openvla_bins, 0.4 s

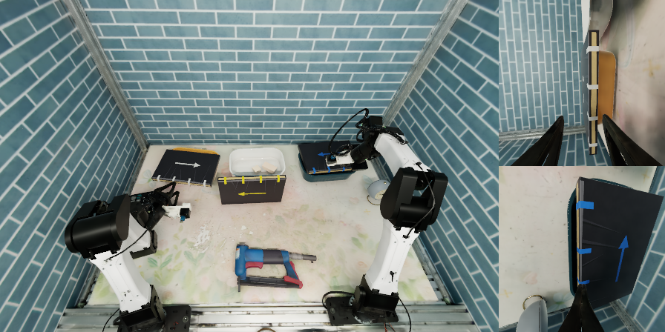R 380 -3 888, -17 36 92, -13 -93 34, 0. L -284 89 835, 38 -65 66, -2 71 70, 54. Camera 800, 1 -64 -77

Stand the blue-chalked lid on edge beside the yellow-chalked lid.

128 127 128 129 128 128 0 128 128 128 128 129 128 146
